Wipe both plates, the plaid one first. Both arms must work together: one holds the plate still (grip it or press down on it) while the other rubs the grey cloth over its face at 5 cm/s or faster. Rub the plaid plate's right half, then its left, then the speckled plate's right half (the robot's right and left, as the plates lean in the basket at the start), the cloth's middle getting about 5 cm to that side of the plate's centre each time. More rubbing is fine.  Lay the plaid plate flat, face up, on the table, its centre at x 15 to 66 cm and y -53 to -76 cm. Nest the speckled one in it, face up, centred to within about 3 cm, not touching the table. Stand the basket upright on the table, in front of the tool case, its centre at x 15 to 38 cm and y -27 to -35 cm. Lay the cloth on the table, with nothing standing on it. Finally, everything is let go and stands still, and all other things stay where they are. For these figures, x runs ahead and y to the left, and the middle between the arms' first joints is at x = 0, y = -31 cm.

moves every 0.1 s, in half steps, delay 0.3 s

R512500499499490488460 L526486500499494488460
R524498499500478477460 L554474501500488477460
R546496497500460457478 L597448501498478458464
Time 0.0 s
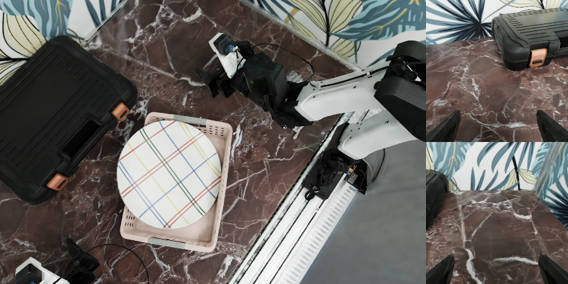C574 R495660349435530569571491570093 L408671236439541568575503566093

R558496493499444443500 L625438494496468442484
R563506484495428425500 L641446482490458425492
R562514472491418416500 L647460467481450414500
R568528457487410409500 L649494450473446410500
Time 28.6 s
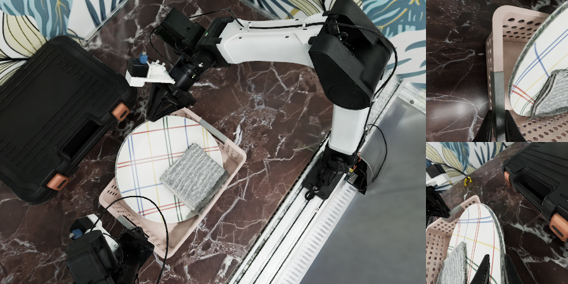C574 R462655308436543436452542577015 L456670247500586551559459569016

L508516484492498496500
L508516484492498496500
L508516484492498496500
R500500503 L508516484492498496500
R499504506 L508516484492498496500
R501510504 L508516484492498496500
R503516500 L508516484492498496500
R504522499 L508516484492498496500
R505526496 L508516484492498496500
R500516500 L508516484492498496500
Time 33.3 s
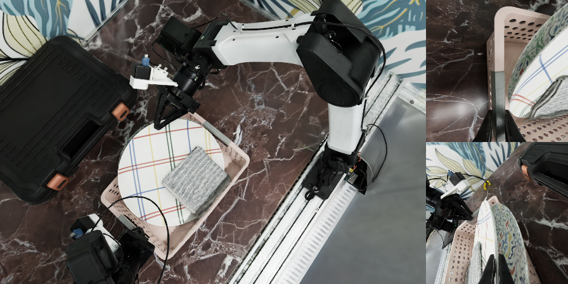C574 R466655302443532424453564561004 L456670247501586551560459568016

L506514485492494493512
L504510489494494495508
L492488506504492502500
R500496500 L490480513508492504500
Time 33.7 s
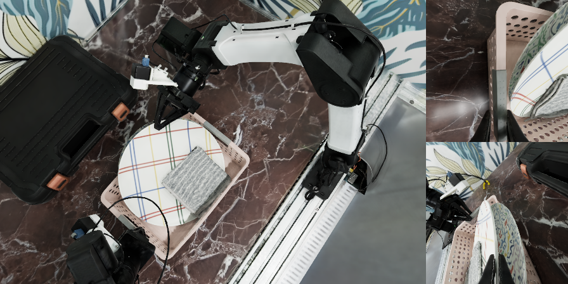C574 R466656302443532424455565561004 L457672246503588548560460569024

R500496500 L488480514508494504500
R500496500 L488456501509496505500
R500496500 L487432487508496507500
R500494500 L503408498502518519524
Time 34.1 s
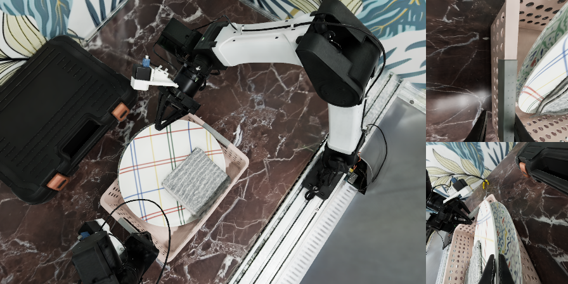C574 R466656302443533424456565561004 L459675244505590544558461571028

R500494500 L515396516495540529524
R500494500 L539406556487572545513
R500494500 L560428580479596554500
R500494500 L566450588471608561500
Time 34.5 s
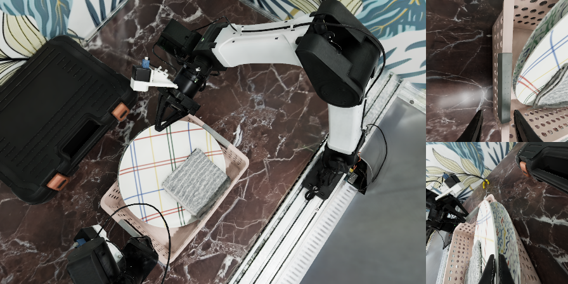C574 R466656302444533424456566561004 L459668241503591542560465571045

R500494500 L560456587469612565500
R500494500 L554448589472612568500
R500494500 L553444591472614568500
R500496500 L552446586473612566500
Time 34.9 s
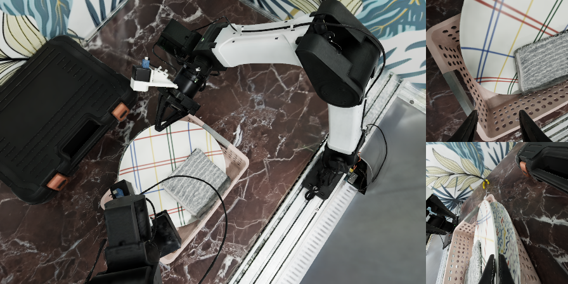C574 R466656302444533424456565561004 L469657252497595530592491538051

L550452580471608563500
L536462563475590552500
L526468550480572543500
L511480527488546527500
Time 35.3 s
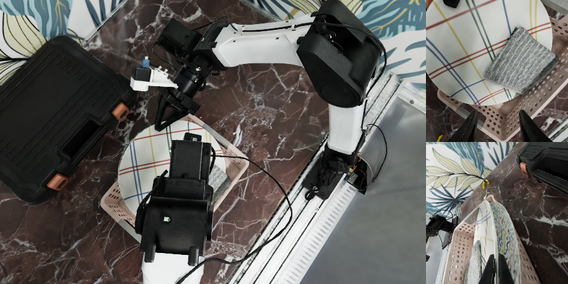C574 R466656302443533424455565562004 L480650267481596522595523481051

L501486517494526515500
L498490514499514506500
L503490520504508502500
L506492524507506499500
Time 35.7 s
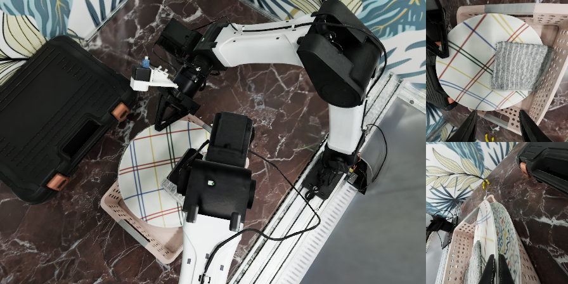C574 R466656302443533424455565562004 L484647273470593520578536449051

L507494525509504498500
L507496522508504497500
L506496518508502497500
L505496514505502496500
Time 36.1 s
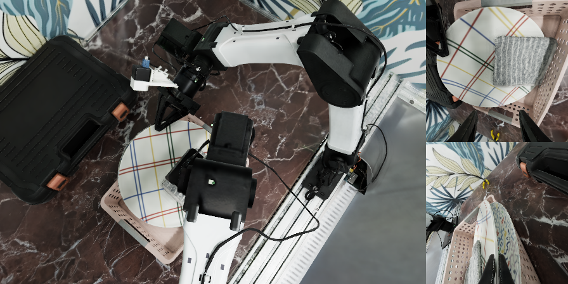C574 R466656302443533424455565562004 L483646272467593518574537444051

L503498508
L502500503
hold
L503504498
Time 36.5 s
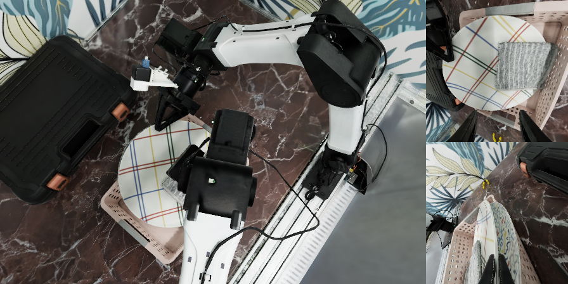C574 R466656302443533424455565562004 L484645275468592521573538443051

L500504497
hold
hold
hold
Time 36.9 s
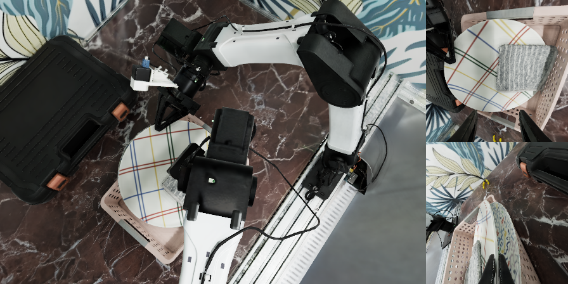C574 R466656302443533424455565562004 L484645275469592522573538443051

hold
L492526503
L488550507500502500500
L483574513502504499500
L482578519506506498500
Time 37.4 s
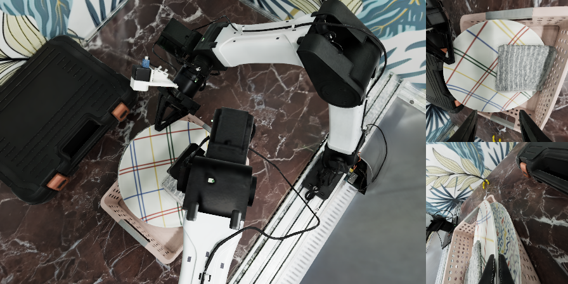C574 R466656302443533424455565562004 L484645275469593522573538444051

L482570529512506496500
L484564535515506496500
L488554537518506497500
L490550536515506496500
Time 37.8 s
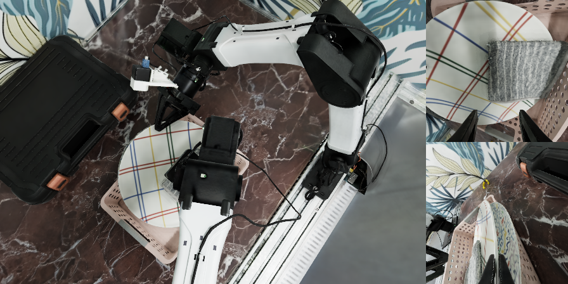C574 R466656302443533424455565562004 L481659275469594517573535441051

L493536531512506499500
L495524526509504498500
L495520519504504499500
L495522514
